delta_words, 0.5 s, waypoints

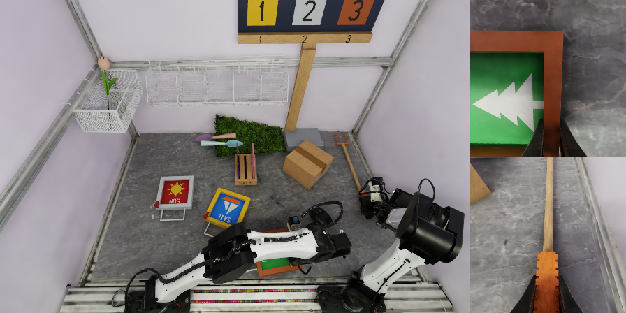R 533 858 475, 1 65 76, 100 -1 -1, 21. L 210 844 254, -4 97 26, 99 0 17, 15. Camera 877, 0 77 63, 100 0 0

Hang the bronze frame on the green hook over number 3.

R left 8 up 23 near 28 tipaway 5 close 21 L left 15 up 73 away 1 cw 5 tipright 2 close 15
